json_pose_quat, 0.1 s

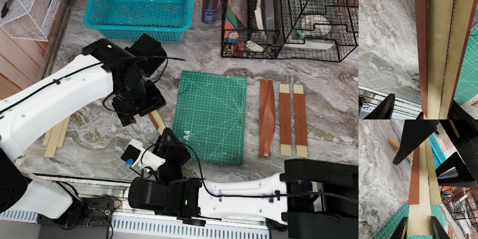R 186 61 115, 94 18 -30, 35 -55 76, 29. L 247 115 123, 1 -5 -100, 48 -87 5, 64. Camera -1 -3 721, 36 4 -93, 2 -100 -4
{"right": {"position": [0.186, 0.061, 0.115], "rotation": [0.210, 0.684, 0.424, 0.555], "gripper": 0.029}, "left": {"position": [0.247, 0.115, 0.123], "rotation": [0.028, 0.968, 0.249, 0.000], "gripper": 0.064}}

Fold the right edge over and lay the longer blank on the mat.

{"right": {"position": [0.187, 0.053, 0.109], "rotation": [0.141, 0.728, 0.386, 0.548], "gripper": 0.000}, "left": {"position": [0.254, 0.105, 0.118], "rotation": [0.108, 0.965, 0.239, 0.018]}}
